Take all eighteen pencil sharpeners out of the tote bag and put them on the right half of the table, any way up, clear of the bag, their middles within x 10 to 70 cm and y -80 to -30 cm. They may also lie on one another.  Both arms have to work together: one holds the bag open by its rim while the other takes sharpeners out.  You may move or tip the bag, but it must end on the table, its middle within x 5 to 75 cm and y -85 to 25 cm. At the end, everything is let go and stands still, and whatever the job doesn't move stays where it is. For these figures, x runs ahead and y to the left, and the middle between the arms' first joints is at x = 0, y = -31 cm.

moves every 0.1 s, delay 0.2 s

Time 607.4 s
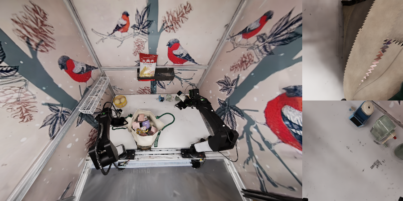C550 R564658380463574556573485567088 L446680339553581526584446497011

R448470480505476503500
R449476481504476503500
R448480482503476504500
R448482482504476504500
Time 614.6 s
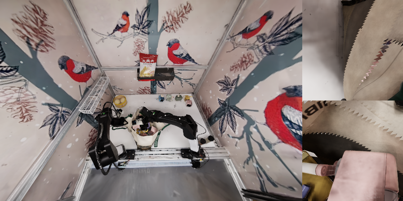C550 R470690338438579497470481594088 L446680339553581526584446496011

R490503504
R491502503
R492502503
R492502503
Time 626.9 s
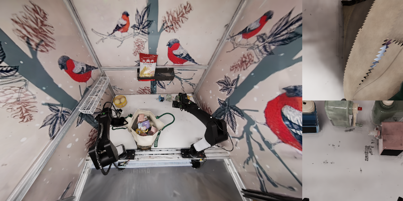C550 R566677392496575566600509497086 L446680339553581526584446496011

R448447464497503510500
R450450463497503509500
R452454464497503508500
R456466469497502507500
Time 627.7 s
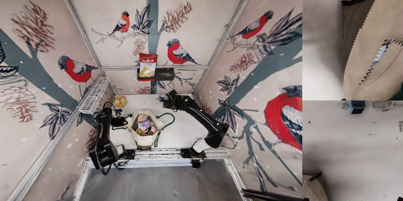C550 R537651368489581558599517496086 L446680339553581526584446496011

R457484477499499506500
R456488477500499506500
R456491477500499506500
R455493476500499506500
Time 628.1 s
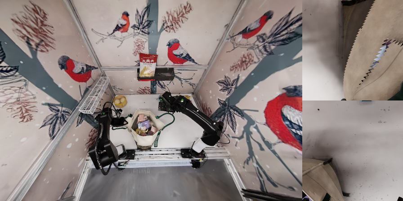C550 R527648358487583554599516498086 L446680339553581526584446496011

R454494476500499506500
R454495476500499506500
R454496475500499506500
R455499475500499506500
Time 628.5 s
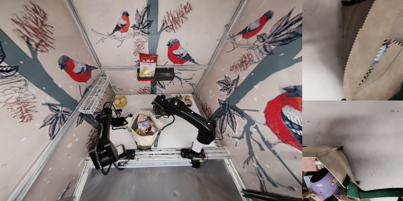C550 R516647349486585551599516501086 L446680339553581526584446496011

R454501474501499506500
R455504474501500506500
R465501483501501507500
R467502486501501507500
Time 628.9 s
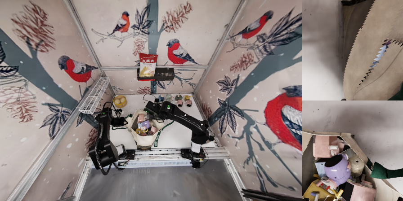C550 R505649340485586549599515504086 L446680339553581526584446496011

R470502488501501507500
R467503487502501507500
R467504485501500507500
R470504487501500507500
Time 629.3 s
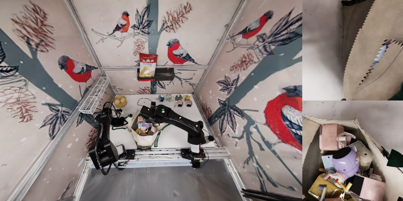C550 R499651335485586548599515504086 L446680339553581526584446496011

R473501491501501507500
R475499493502501507500
R478498494502500507500
R479499494502500507505
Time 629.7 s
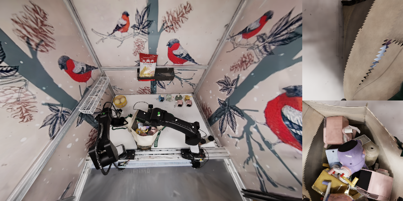C550 R495654332485587548599515504086 L446680339553581526584446496011

R479500494502500507505
R478502493501500506500
R477503492501500506500
R477503494501500506500
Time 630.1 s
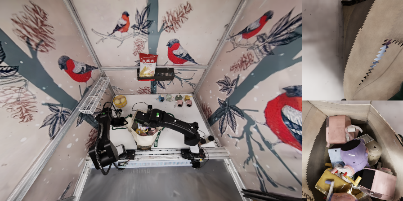C550 R493654331485586548599515504090 L446680339553581526584446496011

R480500496501500506500
R482497497502500507500
R482496497502499507500
R483496497502499507500
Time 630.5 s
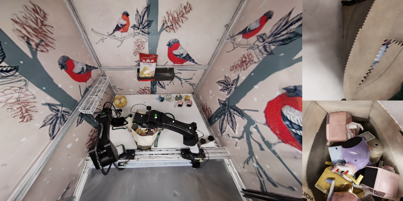C550 R492656330486587548599515503090 L446680339553581526584446496011

R483497497501499507500
R484497497501499506500
R488498499501500505500
R492499500501500504500
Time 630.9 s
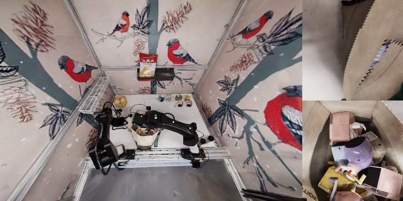C550 R490655329483586548599517504090 L446680339553581526584446496011

R495499501
hold
hold
R503501500
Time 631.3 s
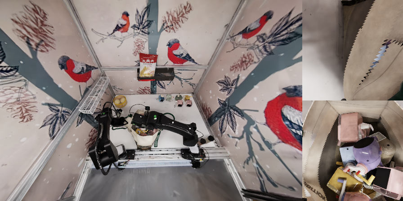C550 R487655329479585549598521504090 L446680339553581526584446496011

R503501500
R502500500
R502497500
R502497500
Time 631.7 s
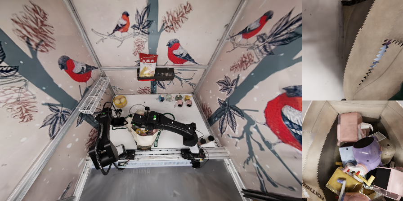C550 R487655329480585549598520504090 L446680339553581526584446496011

R502497500
R502497500
R502497500
R502497500
R502497500
R502497500
R501497500
R502498500
R501512504498500496500
R501527508496500492500
R500542511495500488500
R499555512493500484500
R496562512491499483500
R494565511491498485500
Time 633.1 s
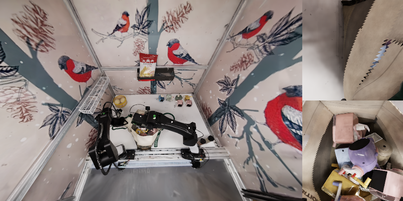C550 R489658331484586549599517503090 L446680339553581526584446496011

R496564511492497487500
R496561512493497490500
R492556513495497494500
R490552513496498497500
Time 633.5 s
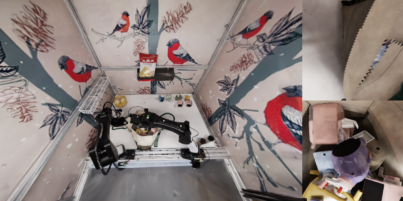C550 R490673336497590544600503501090 L446680339553581526584446496011

R490546511496498498500
R490540509496498499500
R491536507497498499500
R493534505497498499500
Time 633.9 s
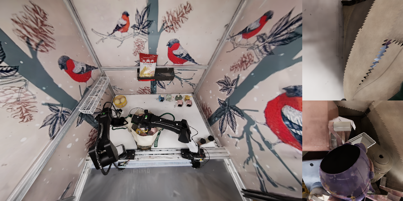C550 R489684340500590543600500501090 L446680339553581526584446496011

R494530503496498498500
R494527503496498498500
R495526503496498498500
R496529503496498498500
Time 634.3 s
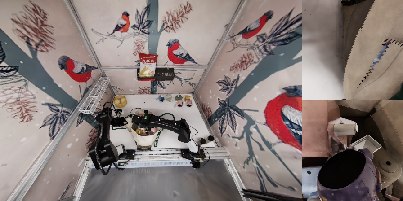C550 R489688342499590543600500502090 L446680339553581526584446496011

R497531502496498497500
R497531502496498497500
R496526501496498497500
R497525499496498497500
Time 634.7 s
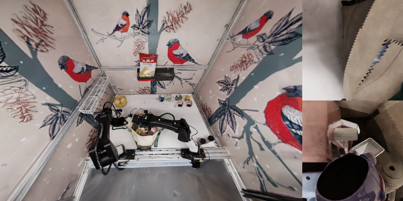C550 R488690343498590543600501502090 L446680339553581526584446496011

R498523498496498497500
R498523498496499497500
R498522498496499497460
R498521498496499497460
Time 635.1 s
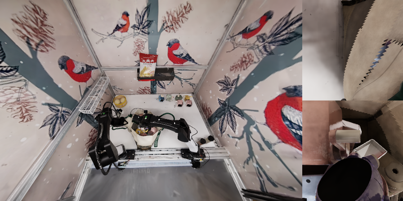C550 R488691344498590543600502502090 L446680339553581526584446496011

R499519498496499497460
R501517498496499496460
R501517498496499496460
R501517498496499496460
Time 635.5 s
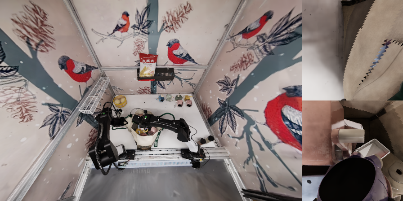C550 R487692344497590543600502503065 L446680339553581526584446496011

R501517498496499497490
R501517498496499497490
R501517498497499497490
R501517498497499497490
R502517498496499497490
R501517498496499497490
R501517498497499497490
R501517498497499497490
R501502495497499497490
R501488492497499497490
R501467490498499499490
R501446490500499502490
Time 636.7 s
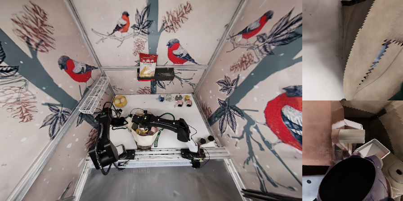C550 R487692344498590543600501503065 L446680339553581526584446496011

R503426493503500507490
R505417494506499510490
R511417497507497511490
R517416503509496513490
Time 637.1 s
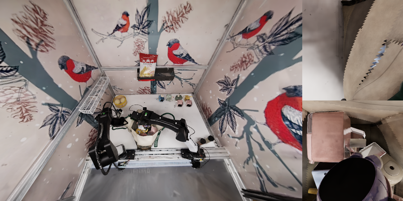C550 R485678344494590543600506503065 L446680339553581526584446496011

R525412513511494514490
R522428511510495513490
R525425518512495514490
R525439521511495511490
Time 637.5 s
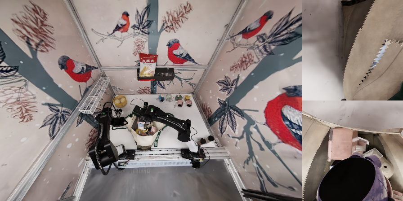C550 R488660345484587547599514508065 L446680339553581526584446496011

R526448526510495509490
R526452528510496508490
R528461530509498506490
R528469529507498504490
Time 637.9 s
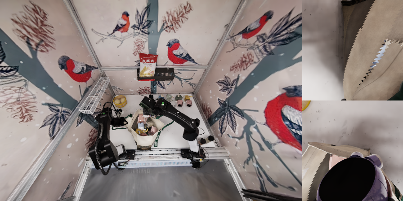C550 R496647352478582552597519512065 L446680339553581526584446496011

R528473529506498504490
R529480529506498503490
R528485528506498502490
R527486527506498502490
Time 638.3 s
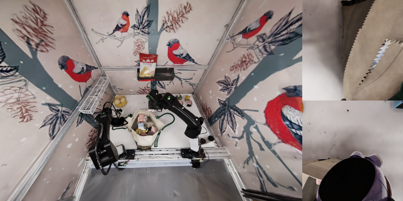C550 R506645364480582554598516511065 L446680339553581526584446496011

R523489527506497503490
R522492527506497503490
R521495526505496503490
R519494526506496504490
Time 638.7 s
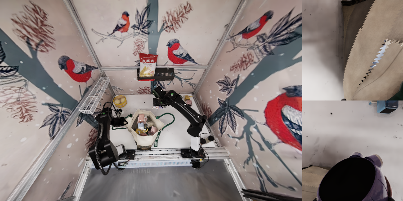C550 R517650373486584552599510510065 L446680339553581526584446496011

R518495527506495504490
R518496526507495504490
R517495527507495504490
R517495528507495503490
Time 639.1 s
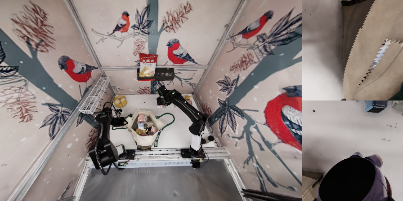C550 R526659382490587548599506510065 L446680339553581526584446496011

R516494529507495503490
R516499530506495503490
R516506530505495502490
R516512531504494501490
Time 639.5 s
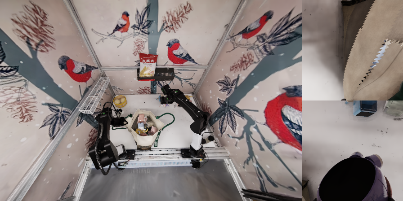C550 R534664389490588547599504512065 L446680339553581526584446496011

R515515533503494500490
R514516533503494500490
R514515533503493501490
R515513533503493501490
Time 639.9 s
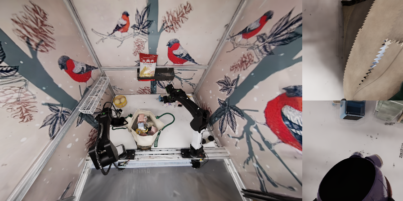C550 R543672397492589545599502514065 L446680339553581526584446496011

R516512534503493501490
R516512534504493501490
R515509536505493502490
R514505537506492502490
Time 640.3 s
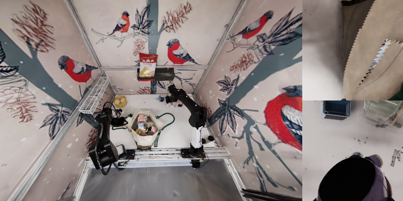C550 R551683405493592540598500517065 L446680339553581526584446496011

R513504538506492502490
R511509535506493502490
R508513529506493502490
R505513525506494503490
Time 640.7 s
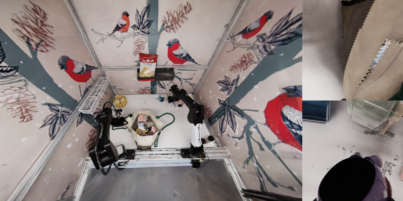C550 R559692414493593537598499522065 L446680339553581526584446496011

R501508522506495503490
R498507517506496503490
R495507513506497503490
R494505511506497503490
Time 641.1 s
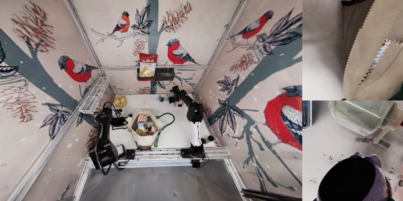C550 R563699419492593536597499525065 L446680339553581526584446496011

R494503510506498503490
R494500511506498503490
R495500511506499503490
R495501510505499503490
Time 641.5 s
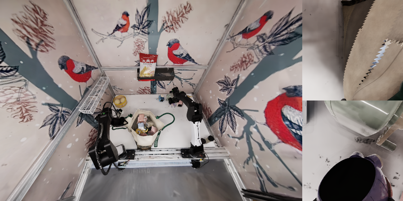C550 R563704419491593536596499527065 L446680339553581526584446496011

R496501508504499502490
R496503507504499502490
R496505506503499502490
R496505505503499502490
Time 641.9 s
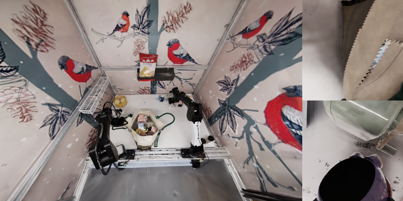C550 R563704421491592538596499527065 L446680339553581526584446496011

R497505504502499502490
R497505504
R497504503
R497504502
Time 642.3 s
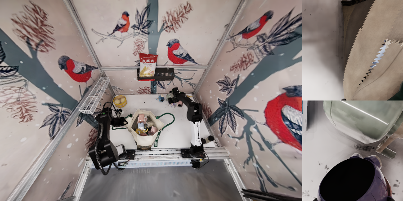C550 R563705421490591540596498527065 L446680339553581526584446496011

R497504502
R497504502
R497504502
R497504501
R497504501
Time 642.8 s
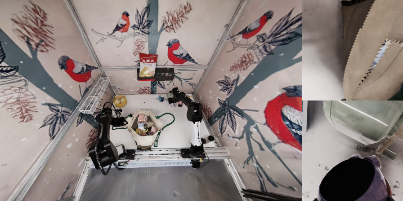C550 R563705422490591540596499527065 L446680339553581526584446496011

R498496501500500501520
R499488500500500500520
R499486500500500500518
R499484501
R499471499
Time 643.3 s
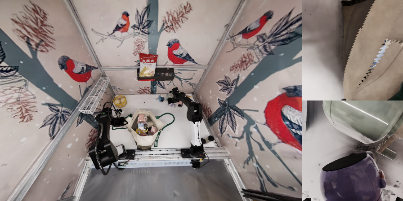C550 R563705421490591540596499527083 L446680339553581526584446496011

R500459495
R493442484502498500500
R487428472502495500500
R489435475503496500500
